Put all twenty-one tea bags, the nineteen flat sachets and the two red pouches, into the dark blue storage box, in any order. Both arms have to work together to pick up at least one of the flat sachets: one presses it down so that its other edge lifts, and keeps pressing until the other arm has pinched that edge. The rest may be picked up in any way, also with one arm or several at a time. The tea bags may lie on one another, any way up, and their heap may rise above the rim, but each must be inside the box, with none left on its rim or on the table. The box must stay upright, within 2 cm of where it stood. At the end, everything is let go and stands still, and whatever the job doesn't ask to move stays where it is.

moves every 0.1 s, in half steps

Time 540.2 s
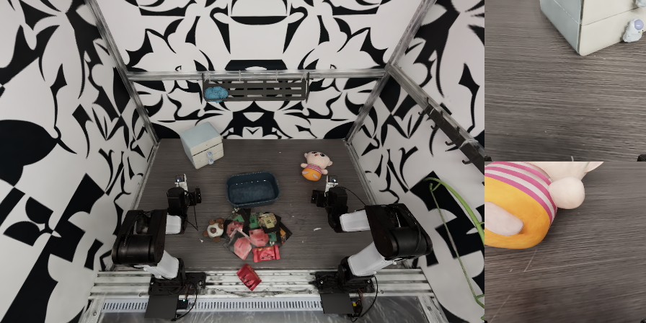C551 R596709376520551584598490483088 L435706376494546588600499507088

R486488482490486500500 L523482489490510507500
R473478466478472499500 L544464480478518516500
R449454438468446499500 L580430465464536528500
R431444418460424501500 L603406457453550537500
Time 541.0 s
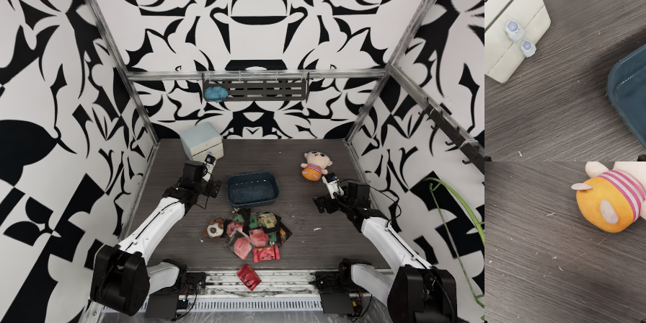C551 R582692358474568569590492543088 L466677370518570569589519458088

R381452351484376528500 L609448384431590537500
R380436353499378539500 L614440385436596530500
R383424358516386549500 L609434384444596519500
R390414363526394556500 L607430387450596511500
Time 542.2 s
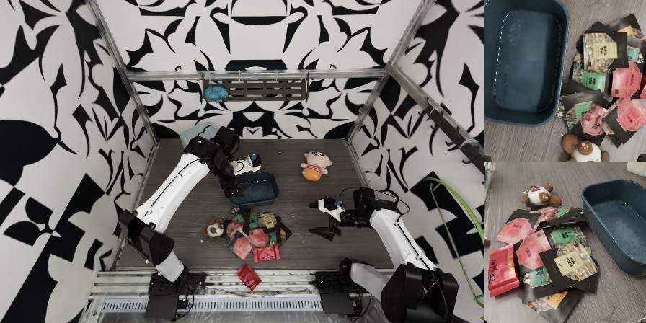C551 R559678327412543521522498597088 L496657350540591512528500404088

R493480492497500510500 L505492486497504498500
R495488494497500508500 L504496491
R496494495 L501500496
R498498496
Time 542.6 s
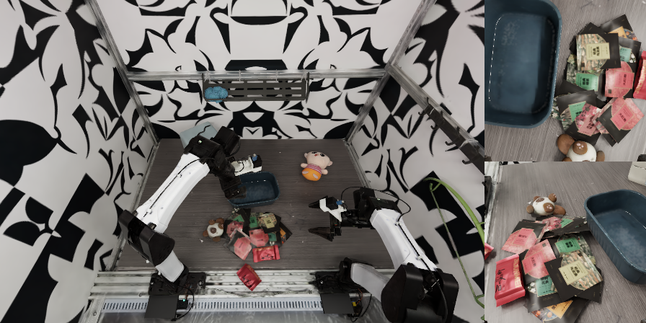C551 R558675326410539520522500598088 L497656348541591510526498404088

hold
hold
hold
hold
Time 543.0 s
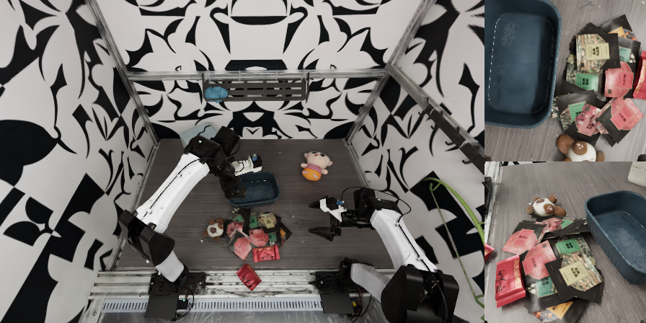C551 R557675325410539520522500598088 L497656348541591509526498404088

hold
L510518475499500504500
L523536452497502510500
L539564412497502518500
L547578395498498523500
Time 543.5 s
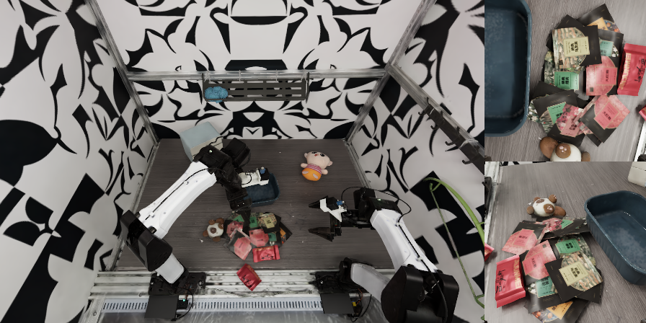C551 R557675325410539520522499598088 L503664337536593503519495402088

L549588385501494526500
L553592390503490527500
L554592398506486526500
L554590406505482524500
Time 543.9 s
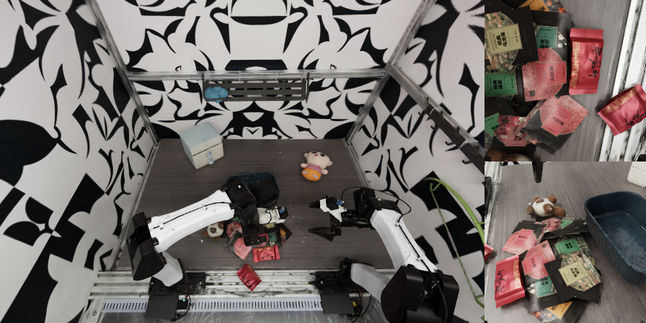C551 R557675325410539520522499598088 L511677315523597498513495401088

L543578430505480521500
L534572450504480518500
L517544483506480512500
L505524504507484508500
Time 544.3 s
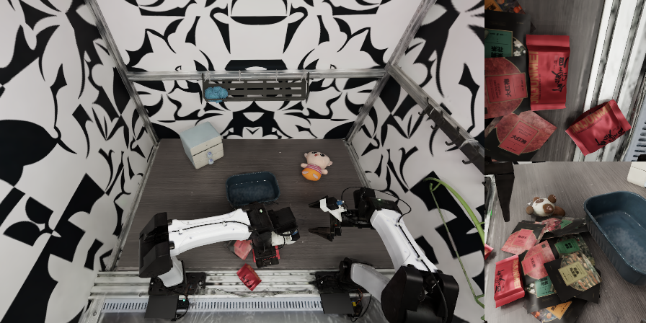C551 R557675326410539521522499598088 L518687302515599498515495401088

L497514515508486506500
L494512515506490505500
L493512512505492506500
L492512511505492506500
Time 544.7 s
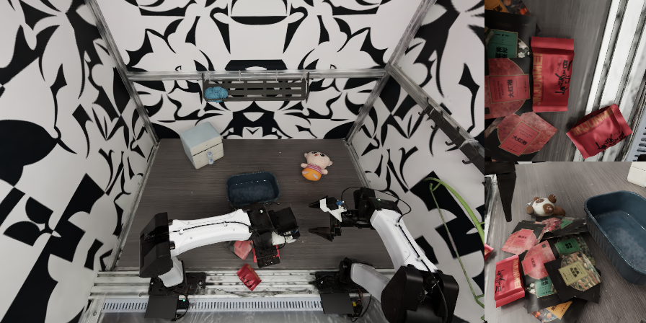C551 R557675326410539521522499598088 L518687303515599499518497402088

L491512509505494506500
L492510507504496505500
L495506504
hold
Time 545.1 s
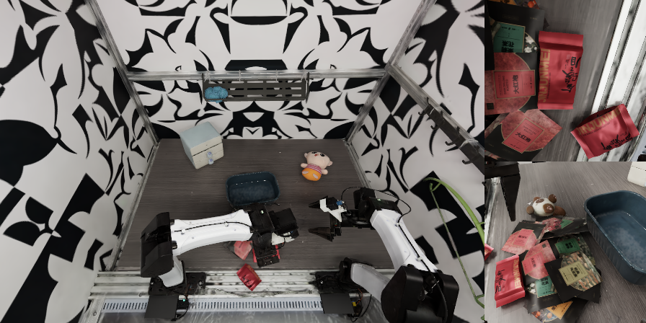C551 R557675325410539520522499598088 L517688304512599502521499402088

hold
hold
hold
L509526501504504498495
L516552505510508497495
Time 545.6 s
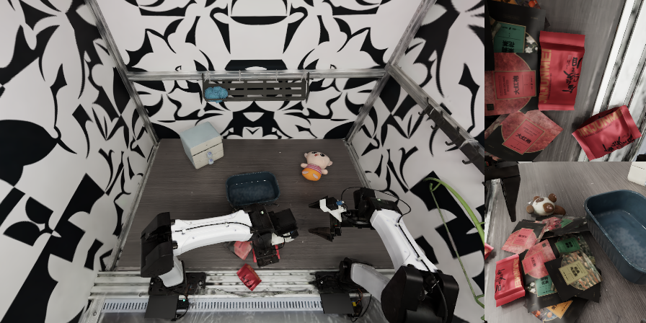C551 R558675325410539520522499598088 L517691304512599502521500402085

L527590510519514494495
L543612516524520490495
L549600518527520487495
L553576522525518483495
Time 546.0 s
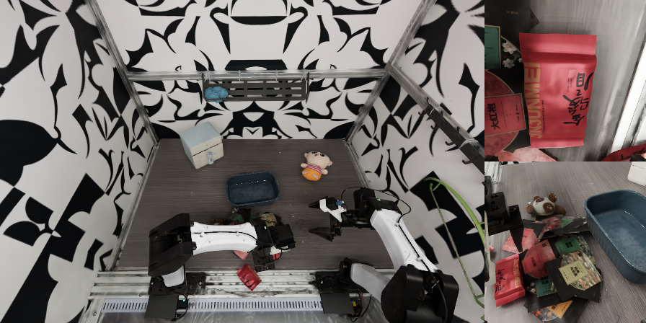C551 R558675325410539520522499598088 L517707304509599508515507401079

L551544522520514483495
L540528519515508483495
L528524516509506487495
L519524511506504492495
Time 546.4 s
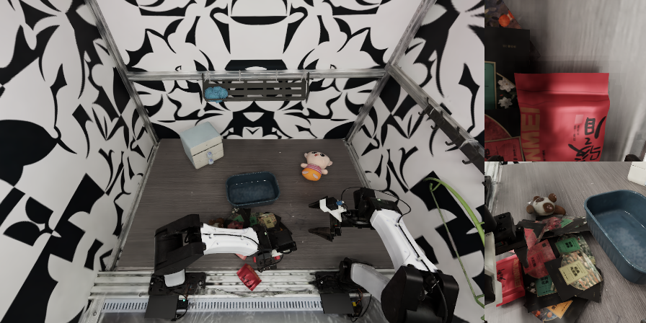C551 R558675325410539520522499598088 L521715306515598515512513402072

L515524511504504495500
L512522511
L509514509
L508506506
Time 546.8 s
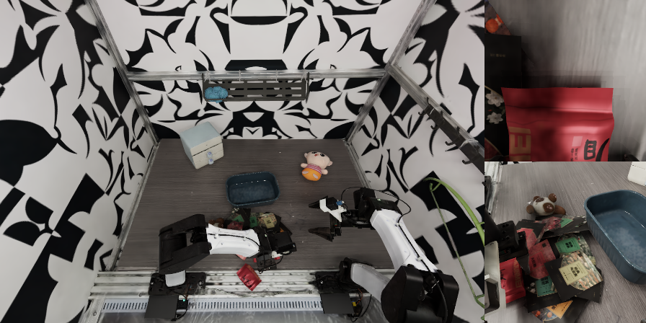C551 R558675325410539520522499598088 L522719307516597515512513402070

L506500505502504497495
L506500505501504498495
L504500505503504500495
L502500504503504500495
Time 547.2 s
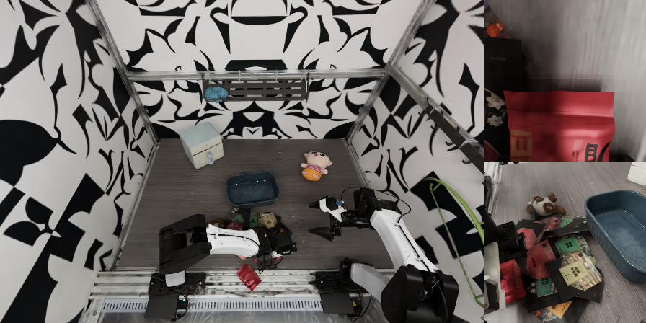C551 R558675325410539520522499598088 L523719307517597516511514402064

L502500504503502500495
L502500504500502500495
L500500503500500500495
L499500502500500500495
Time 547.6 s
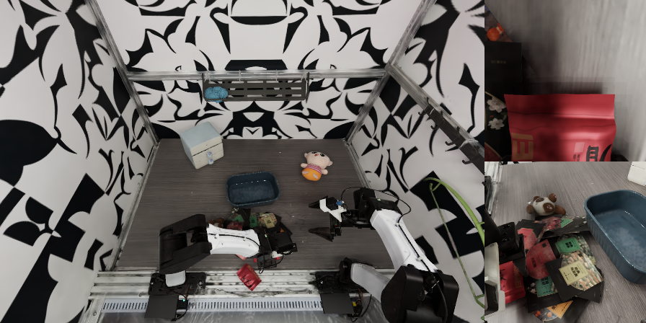C551 R558675325410539520522499598088 L523719307517597516510514402057

L500500500500500500495
L502498501500500500495
L500500500500498500495
L500500500500498500495
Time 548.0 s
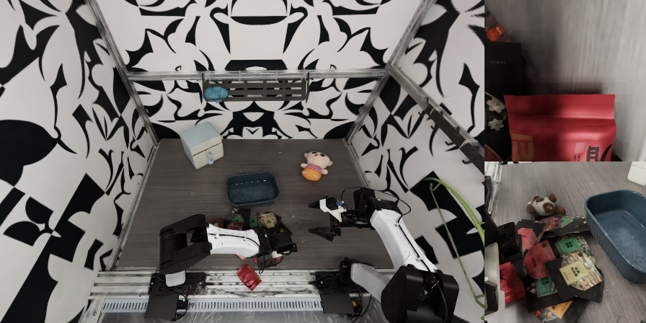C551 R558675325410539520522499598088 L523719307517597516510514402050

L500500500500498500495
L500500500500498500495
L500500500500500500495
L500500500500500500495
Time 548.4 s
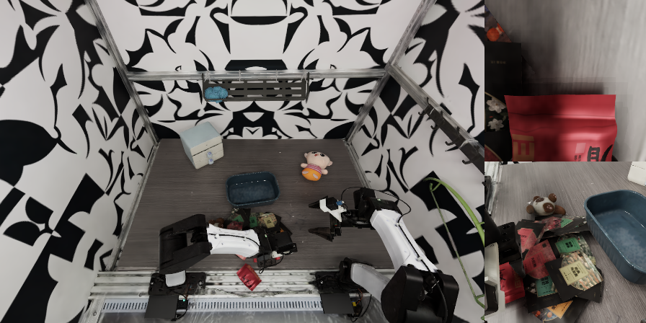C551 R558675325410539520522499598088 L523719307517597516510514402046

L500500500500500500495
L500500500500500500495
L500500500500500500508
hold
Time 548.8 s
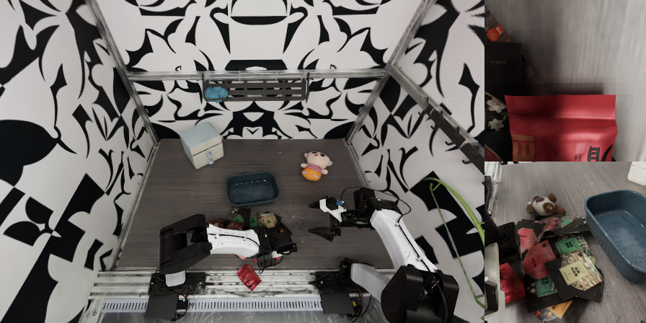C551 R558675325410539520522499598088 L523719307517597516510514402044

hold
L500500500
hold
L500466500
L500434500
L499394512
L501362523499498494500
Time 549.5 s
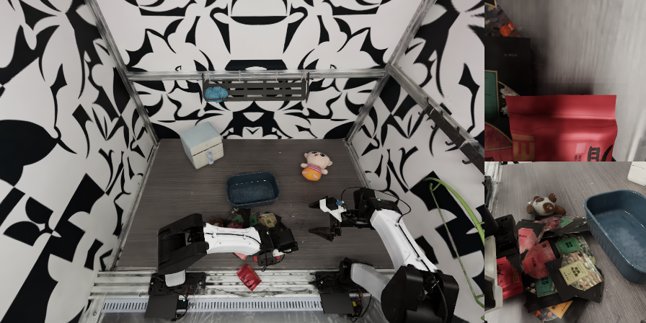C551 R558675325410539520522499598088 L523712308515598516510514402044

L486342559496498492500
L469338586491500496500
L446376622486502499500
L436410639482506501500
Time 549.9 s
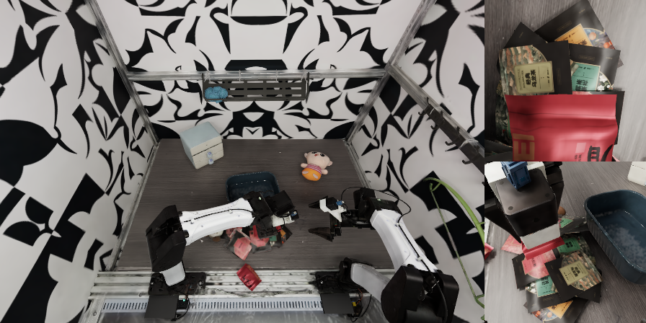C551 R558675325410539520522499598088 L521690328520597517519513403044

L431456645479512505500
L439486648478516503500
L450502647477518501500
L454500647480520497500
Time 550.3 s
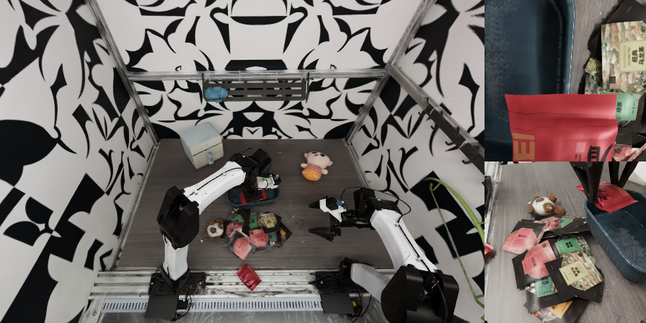C551 R558675325410539520522499598088 L509688359516598509522506403044

L468518622485520494500
L477542592486518492500
L490584535486518495500
L505608506489516495500
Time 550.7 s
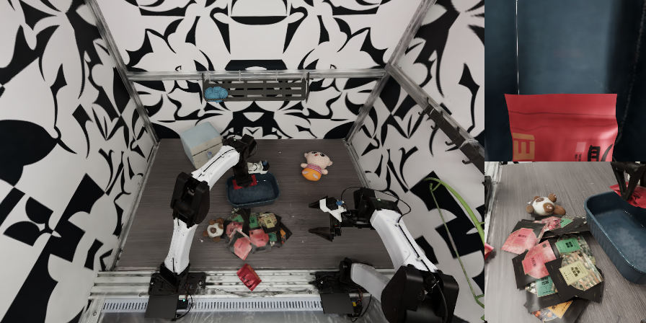C551 R558675325410539520522499598088 L502697376516599504520501402044

L517612490494514491500
L524608495498510489500
L526582504502508487500
L529560508504506488500
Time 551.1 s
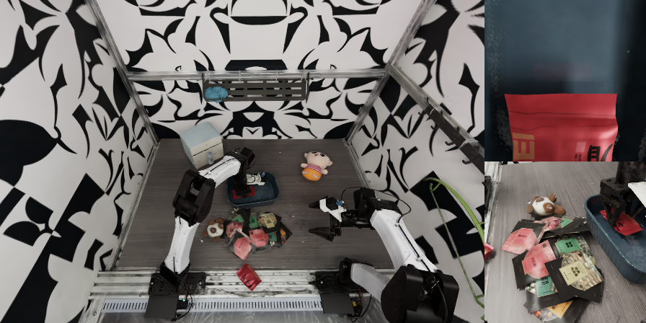C551 R558675325410539520522499598088 L501714374515599500518498402044

L529530508504506488500
L526512502503506490500
L521504495500506490500
L517502490496506492500
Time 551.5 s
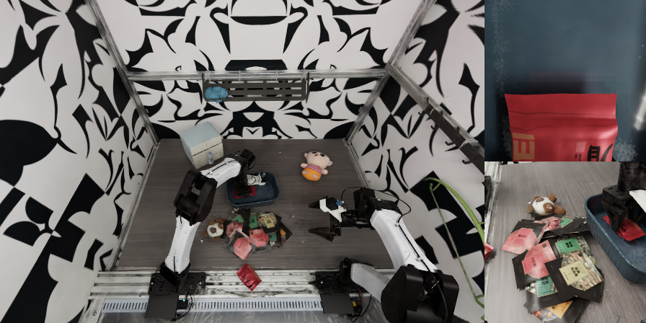C551 R558675325410539520522499598088 L502717376517598504518501402044

L514502488496506492500
L514500488495506494500
L513500489496504495500
L510500490
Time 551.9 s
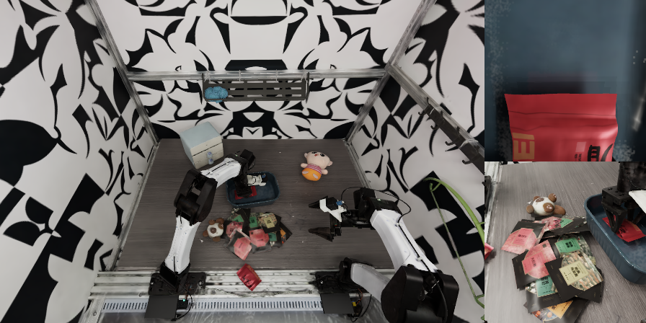C551 R558675325410539520522499598088 L503717376519598502516499401044

L508500493
L505500494
L502502497
hold
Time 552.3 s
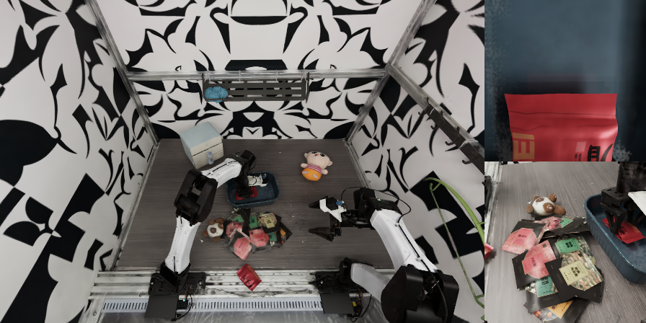C551 R558675325410539520522499598088 L504717375520598501515498401044

hold
hold
L499500502500500500517
L497500500500500500517
L499500502500500500510
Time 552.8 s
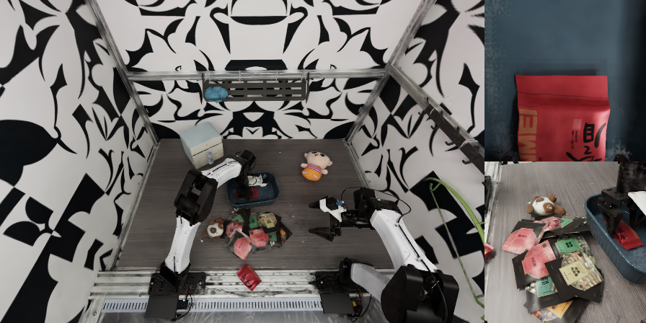C551 R558675325410539520522499598088 L504717375520598501515498401060

hold
hold
hold
L499466502
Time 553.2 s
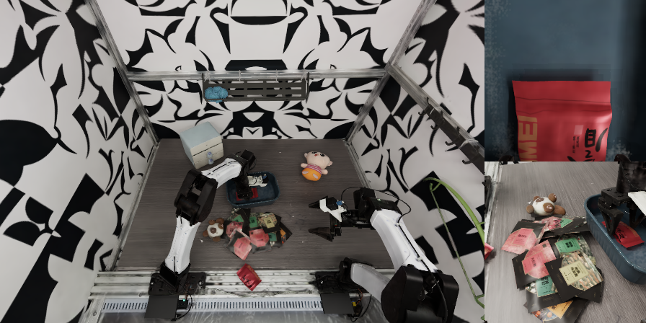C551 R558675325410539520522499598088 L504717375520598501515498401060

L499434502
L499386477500500500527
L501346458503502500527
L495364402504526501515
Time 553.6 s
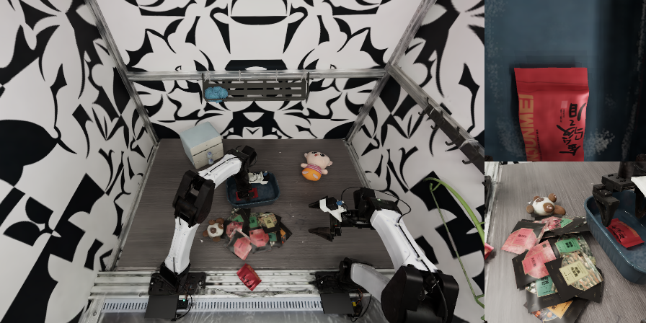C551 R558675325410539520522499598088 L504707372519598499513497401086

L494388362506552505500
L487430325507568508500
L482460311505572511500
L479472311505572511500
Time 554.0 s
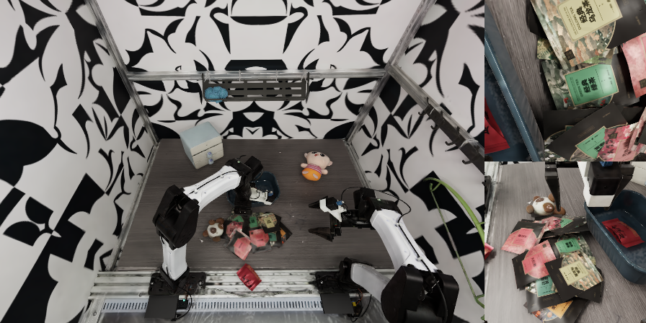C551 R558675325410539520522499598088 L505696343516598494480497402087

L480466320507572508500
L482462324509570504500
L481464323508570503500
L479470326505566504500
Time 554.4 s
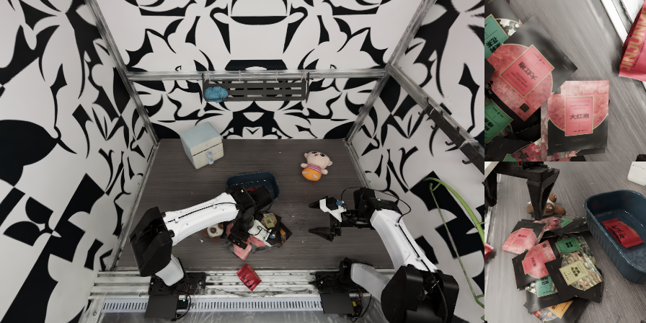C551 R558675325410539520522499598088 L505693316512599490447498415087

L475474334505562504500
L475480368504548505500
L477482399503534502500
L481486451503514502500
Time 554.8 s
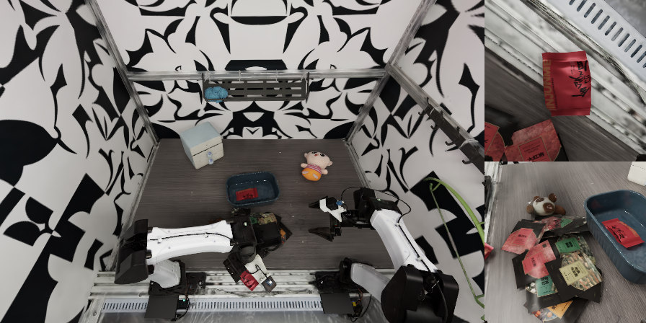C551 R558675325410539520522499598088 L504690289508599486420498440087

L482490484
L483490503503494502500
L486492505504494501500
L486492505504494501500
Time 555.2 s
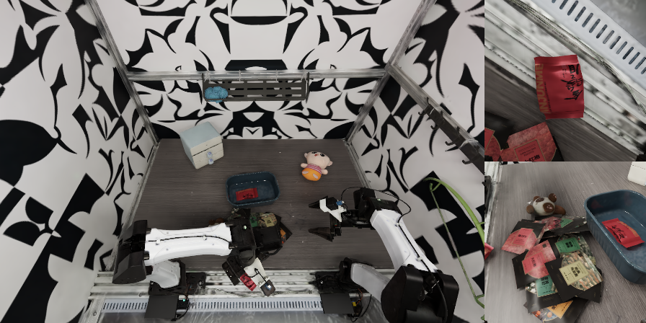C551 R558675325410539520522499598088 L503689287507599487420498440087

L488492506504494501500
L492494504
L496498502
hold
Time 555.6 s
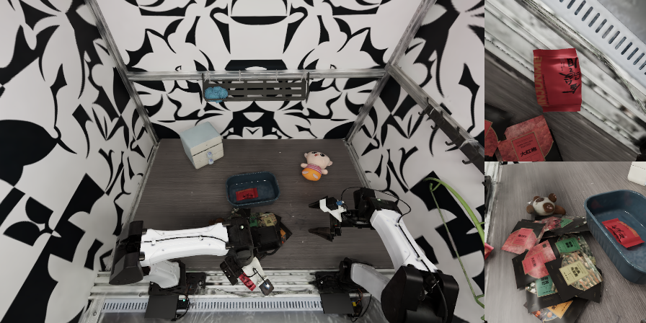C551 R558675325410539520522499598088 L501689288507599488421498438087

hold
hold
hold
L505528496497502498495
L510558493495500496495
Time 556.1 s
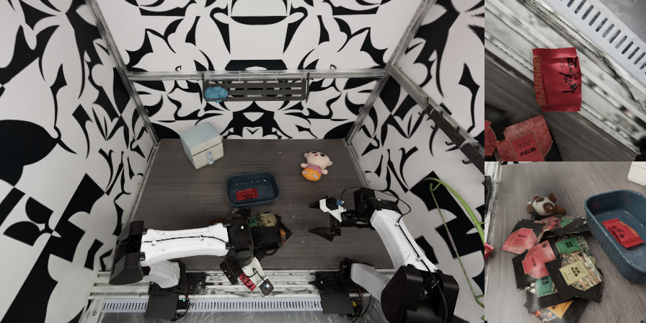C551 R558675325410539520522499598088 L501691288506599488421498438084

L518600489492500494495
L533622485489500487500
L543614485489500485500
L549596487490500483500
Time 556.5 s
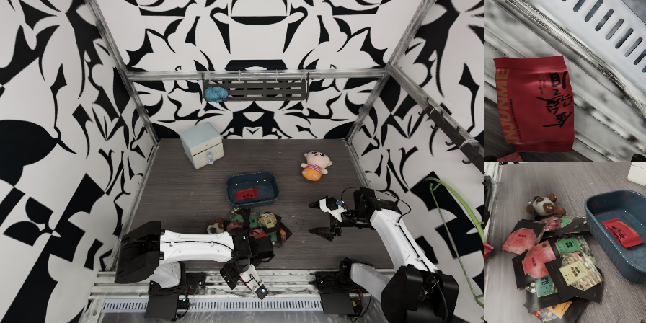C551 R558675325410539520522499598088 L499709286504599486422494438081

L553562492493498480500
L546546494494498481500
L534538495495498486500
L522536497494500491500
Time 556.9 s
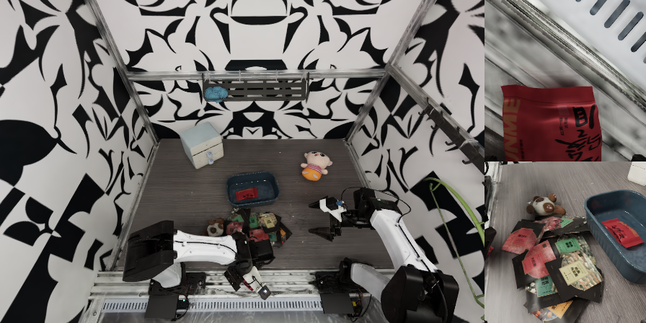C551 R558675325410539520522499598088 L503716287510598485422498437081

L517534497495500494500
L514532498494500495500
L514524495495500496500
L512516494495500496500
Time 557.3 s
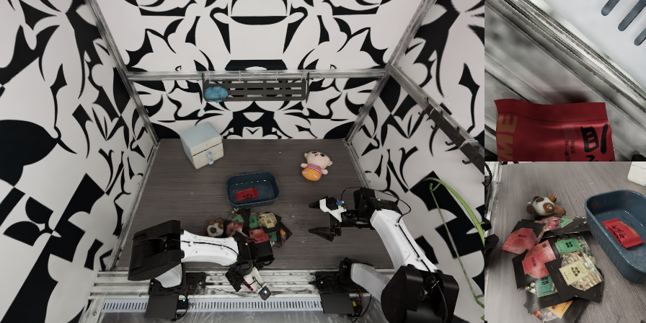C551 R558675325410539520522499598088 L504720287511598485422499437081

L509510494495500496495
L506508495494500498495
L506508495494500498495
L505508494494500498495
